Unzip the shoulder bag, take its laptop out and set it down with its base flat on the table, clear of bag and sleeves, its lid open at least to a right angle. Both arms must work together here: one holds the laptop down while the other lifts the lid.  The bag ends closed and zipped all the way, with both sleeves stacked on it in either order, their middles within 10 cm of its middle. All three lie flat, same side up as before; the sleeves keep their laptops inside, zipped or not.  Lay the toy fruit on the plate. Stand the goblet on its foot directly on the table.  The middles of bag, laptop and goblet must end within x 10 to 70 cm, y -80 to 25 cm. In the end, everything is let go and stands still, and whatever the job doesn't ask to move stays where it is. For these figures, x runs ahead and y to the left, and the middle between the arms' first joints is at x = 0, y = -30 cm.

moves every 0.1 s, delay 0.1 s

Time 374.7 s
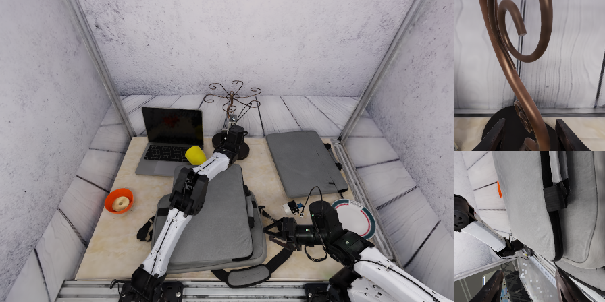C548 R534684319413546519544589490053 L508688451499525597600499501049

hold
L500496500
L500495501
L500495500
L500495500
L500495501
L500496500
L500496500
L500493489501500500507
L500491478501500500507
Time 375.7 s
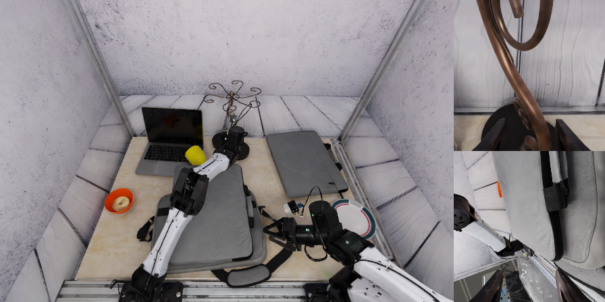C548 R534684319413546519544589490053 L508690451499525597600500501052

L499488468501500500510
L498470465504499498506
L493453465505500494510
L484449466502501491507
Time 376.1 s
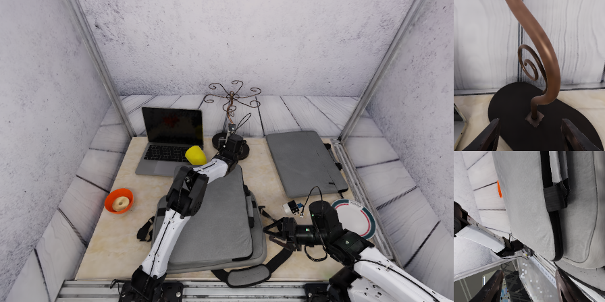C548 R534684319413546519544589490053 L506696440499532595600504499064

L472456469497502489511
L466466472493503488507
L464479476489504488500
L463490475485505489507
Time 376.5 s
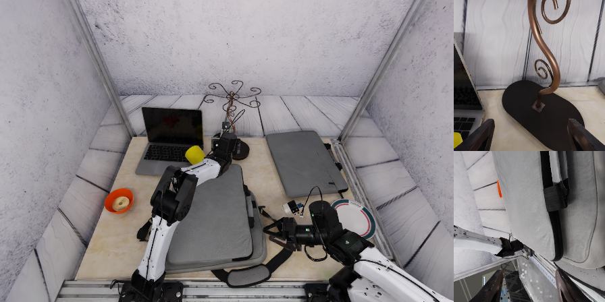C548 R534684319413546519544589490053 L499686432504535594600497497075

L465496471483506489507
L471498470483507490500
L473498471482505489500
L474499474480503487500
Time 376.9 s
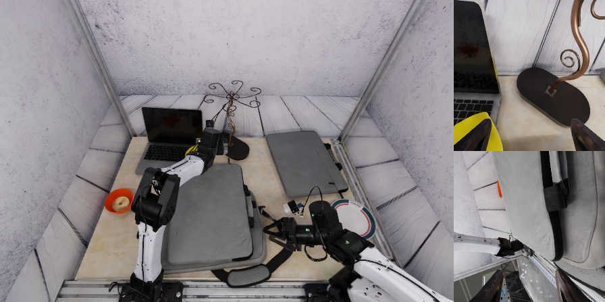C548 R534684319413546519544589490053 L486685426510548587599488495081

L476504477477499485505
L478506481476496484505
L481503486477494483500
L483503488477493483500
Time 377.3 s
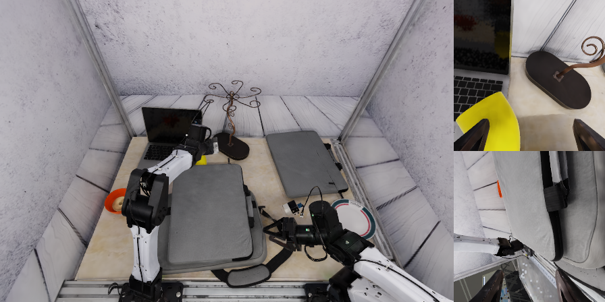C548 R534684319413546519544589490053 L477686422515563577597476500086

L483510487475493483500
L482520486472493483500
L482526484470493484500
L482527482470492484500
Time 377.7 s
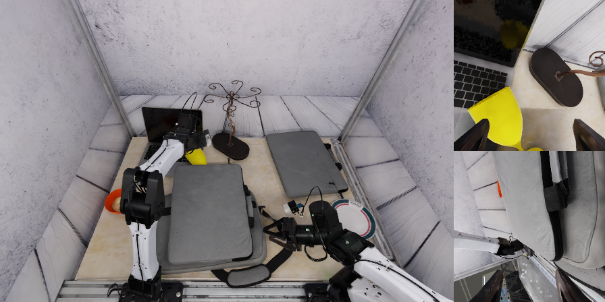C548 R534684319413546519544589490053 L471684423521572566592463512086

L483523481471492484500
L484520481471492484500
L490516482477495487500
L492516482479495488500
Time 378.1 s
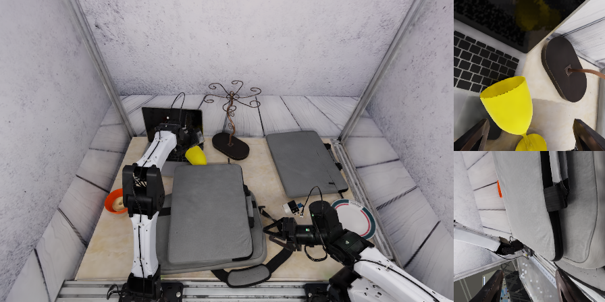C548 R534684319413546519544589490053 L464687423527582550584454529086

L494516480479496489500
L494512484481496490500
L494511485483496491500
L494511483484496492500
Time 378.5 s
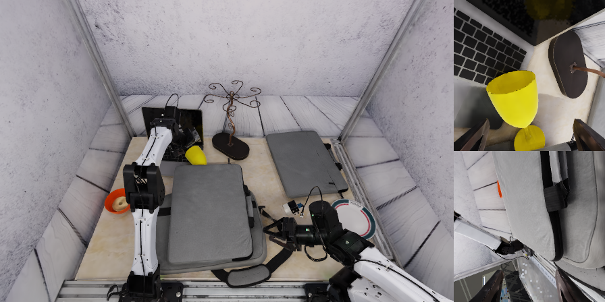C548 R534684319413546519544589490053 L461689421533586540579452538086

L495511484484496492500
L495510486484496492500
L494510486484496492500
L496510484486496494500
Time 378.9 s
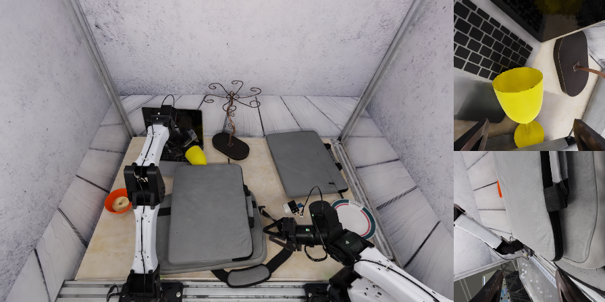C548 R534684319413546519544589490053 L460690421536587535576451543086

L498510482488497495500
L501508484490498496500
L503506487492499497500
L502505488493499497500
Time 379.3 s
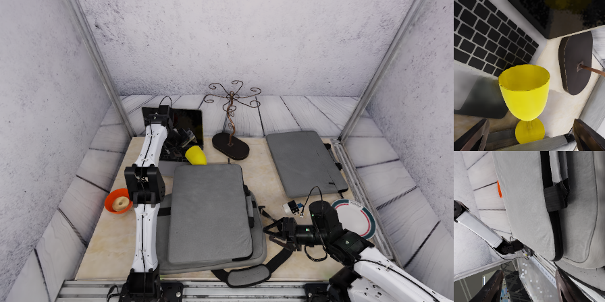C548 R534684319413546519544589490053 L458691420538587531574452547086

L501505490494499498500
L501505493495499498500
L500505495496499499500
L500503497
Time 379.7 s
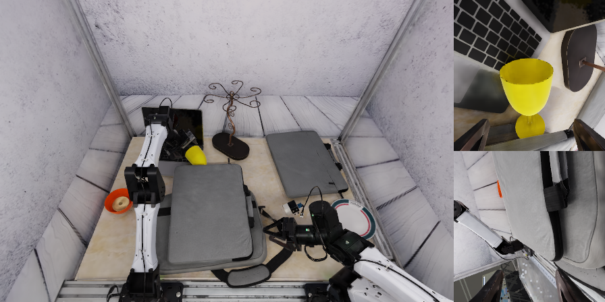C548 R534684319413546519544589490053 L459692417539588527573452549086

hold
L499498501
L499497502
L499498502
